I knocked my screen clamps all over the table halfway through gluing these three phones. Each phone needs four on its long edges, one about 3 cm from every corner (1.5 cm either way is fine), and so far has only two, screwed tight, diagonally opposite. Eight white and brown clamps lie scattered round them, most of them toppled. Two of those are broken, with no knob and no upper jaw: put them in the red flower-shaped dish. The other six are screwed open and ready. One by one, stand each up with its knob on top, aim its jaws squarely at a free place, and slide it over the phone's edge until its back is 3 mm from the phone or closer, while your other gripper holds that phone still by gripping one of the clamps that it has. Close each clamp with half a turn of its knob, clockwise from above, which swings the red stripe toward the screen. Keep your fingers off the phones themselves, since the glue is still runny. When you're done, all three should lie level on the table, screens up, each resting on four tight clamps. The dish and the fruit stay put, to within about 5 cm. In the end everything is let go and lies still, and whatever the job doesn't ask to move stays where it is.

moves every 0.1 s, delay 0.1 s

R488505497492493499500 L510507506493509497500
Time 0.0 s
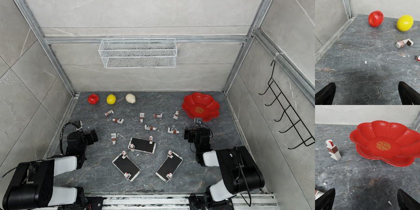C550 R557700376503542591600497499093 L397699369475546585596500528093

R476511493484486499500 L520515511485518494500
R457507489476476497500 L528515522478531493500
R441497488474467496500 L532513527473540493500
R431494485471460494481 L532510529471545497480
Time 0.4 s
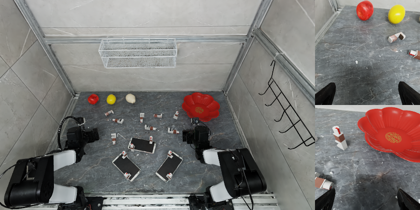C550 R549702375489557581599496516093 L401701376495559580600497508093

R430499480468457492481 L533510526470548499480
R433501477467456489473 L530510521471547502474
R435503475467456488483 L525509516472545504485
R439501475469457487477 L521508511475542505480
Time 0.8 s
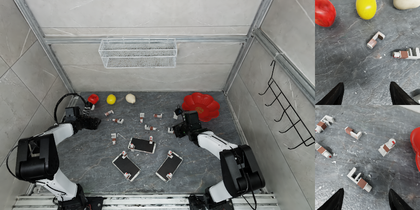C550 R527696377466576556583497555059 L407700393524576560594497466060

R443496476472458487485 L518506508477540505487
R452495482479463489492 L518506505479537505490
R460495487484467490500 L517506504481535504500
R475497491492476493500 L518508505486531504500
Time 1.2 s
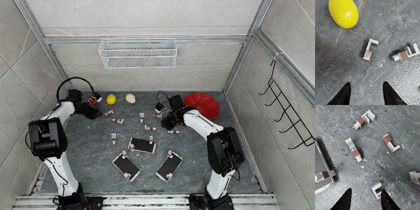C550 R509692378459587528557501582044 L408699405533586539578498437045

R484497498498484495500 L518510508491528504500
R492502495499490498500 L515513507497520503500
R494505496500494499500 L512513510502513502500
R494505496499496500500 L509514500500508500500
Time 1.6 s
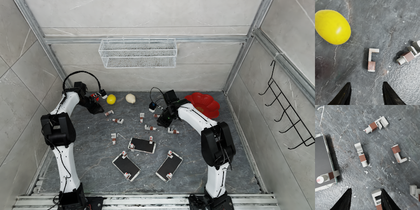C550 R506691379459588524548499588044 L411701411536589530563501422045

R495505496498497500500 L507513496499505499500
R495505495498497500500 L506512494498503498500
R495505495498497500500 L507512493497502498500
R495505495498497500500 L507508494497502498500
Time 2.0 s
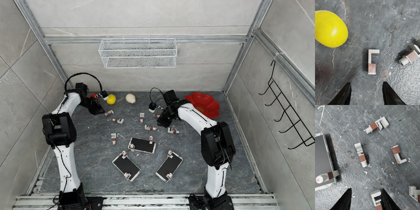C550 R506691380459588524547498588044 L412703411536588530561502421045

R495505495498498500500 L506505495498502498500
R495504495498498500500 L506505495497502498500
R497503496 L506505495497502498500
R499501497 L506504495497502498500
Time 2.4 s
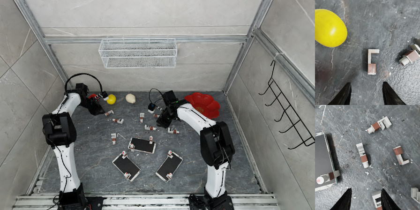C550 R504692379458588522545499589044 L412703412536588530561502421045

R500501498 L506504495497501498500
L504503496
L502501497
L501501498
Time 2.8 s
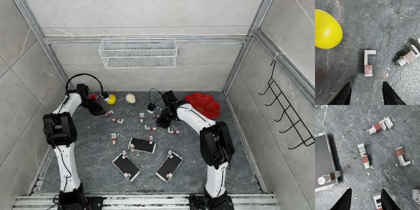C550 R504692379458588522545499589044 L413704411538588528560500420045

hold
hold
hold
hold
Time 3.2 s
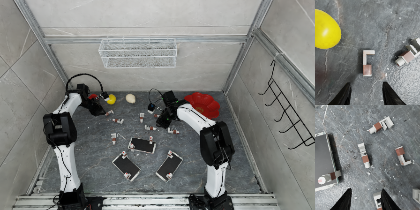C550 R504692378458588521545499589044 L413704410538588528560499420045

L502508504501501500500
L506516509502501500500
L508525511
L510531511
L507524508
L504515506502499500500
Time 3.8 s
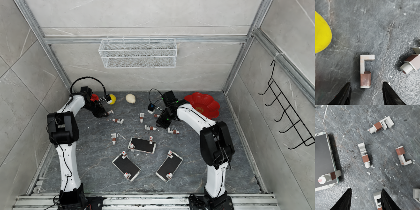C550 R504692378458588521545499589044 L417714411539589525558498419045

L500505506
L498499506502499501500
L499499504
L499500503
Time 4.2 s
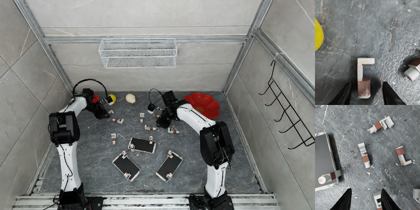C550 R504692378458588521545499589044 L417715411539588526558498419045

L498499504
L498499504
L499499504
L499497504
L499496504
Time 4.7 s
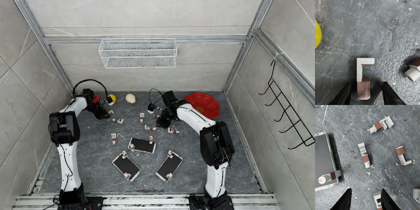C550 R504692378458588521545499589044 L417716411539589526558498419045

L498497504
L498497503
L498499502
hold
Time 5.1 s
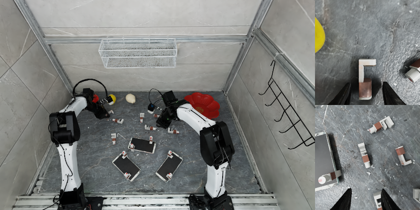C550 R504692378458588521545499589044 L417715412538588527559499419045

hold
hold
hold
L500499500500500500460
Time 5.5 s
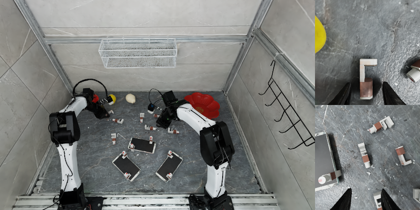C550 R504692378458588521545499589044 L417715412538589527559499419045

L500499500500500499460
L500499500500500499476
L500500499500500499485
L500500499500500499485
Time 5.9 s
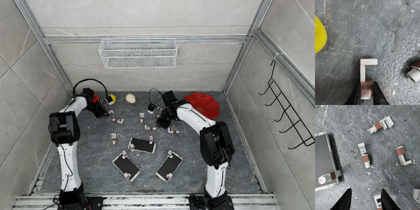C550 R504692378458588521545499589044 L417715412538589527559499419017

L500500499500500499485
L502495496498500499490
L503490492496501499490
L511470487497503498490
L518452483499506498490
L543453465498518497490
L565453451498530497490
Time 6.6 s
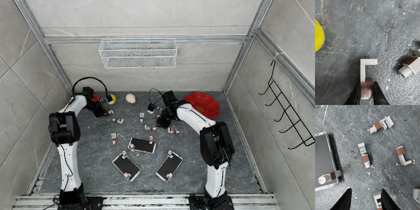C550 R504692378458588521545499589044 L419711409539590521556495417017

L579460446500539497490
L583474441500544497490
L577489441499544498490
L570495443500543499490
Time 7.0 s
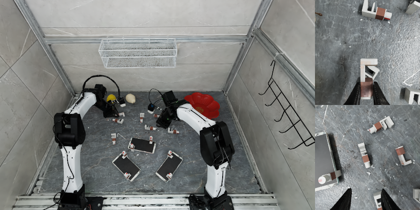C550 R504692378458588521545499589044 L446703396545589505519496402017

L563505453502540499490
L559517462503538498490
L536529477502526498490
L515542489501515498490
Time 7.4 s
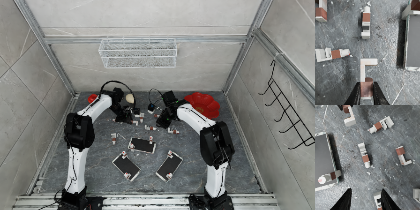C550 R504692378458588521545499589044 L466705385545589492480501402017

L500536494499507498490
L493525495498503499490
L495511496
L496505494
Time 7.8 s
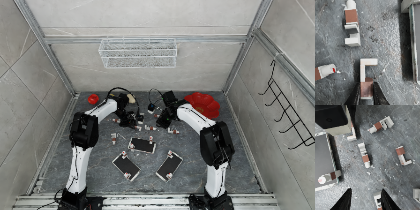C550 R504692378458588521545499589044 L467714385545589490475502403017

L496505491497501499490
L496504491496501499490
L496503491496501499490
L496502492496501499490
